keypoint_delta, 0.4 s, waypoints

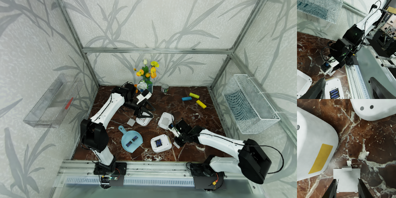R 202 846 309, -19 96 22, 73 -1 68, 34. L 18 579 366, 92 21 -33, -21 -44 -87, 70. Camera 892, 0 78 62, 100 0 0

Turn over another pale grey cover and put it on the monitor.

R495528507494500495500501502 L498495497499497497501499505
